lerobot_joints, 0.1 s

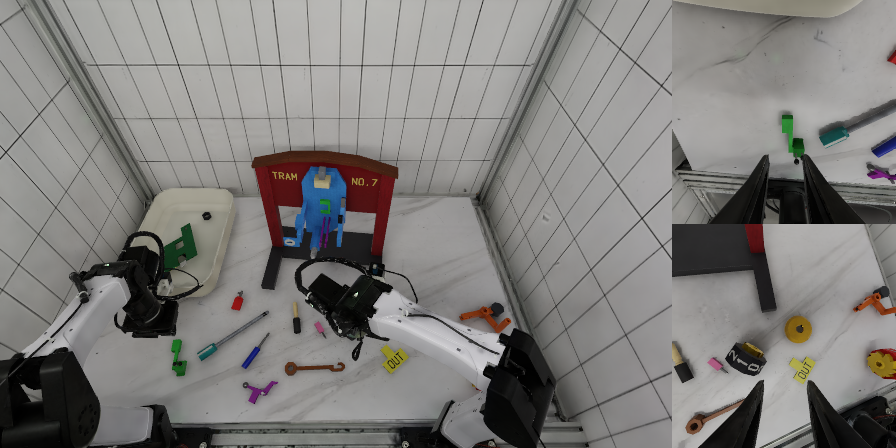R joints 53 85 69 -72 30 68, 223 -150 147, 42 -28 -86, -31 -94 15, 43. L joints 7 80 56 -66 -1 2, 218 338 86, 0 2 -100, 9 -100 -2, 34. Camera -120 -62 880, 64 0 -76, 0 -100 0
{"right_j1.pos": 53.2, "right_j2.pos": 84.8, "right_j3.pos": 69.2, "right_j4.pos": -71.8, "right_j5.pos": 29.9, "right_j6.pos": 68.3, "right_grip.pos": 46, "left_j1.pos": 7.4, "left_j2.pos": 79.6, "left_j3.pos": 56.1, "left_j4.pos": -66.4, "left_j5.pos": -1.3, "left_j6.pos": 2.4, "left_grip.pos": 37}

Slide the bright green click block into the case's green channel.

{"right_j1.pos": 48.1, "right_j2.pos": 84.2, "right_j3.pos": 67.7, "right_j4.pos": -72.2, "right_j5.pos": 25.0, "right_j6.pos": 77.5, "right_grip.pos": 47, "left_j1.pos": 7.4, "left_j2.pos": 79.6, "left_j3.pos": 56.1, "left_j4.pos": -66.4, "left_j5.pos": -1.3, "left_j6.pos": 2.4, "left_grip.pos": 38}
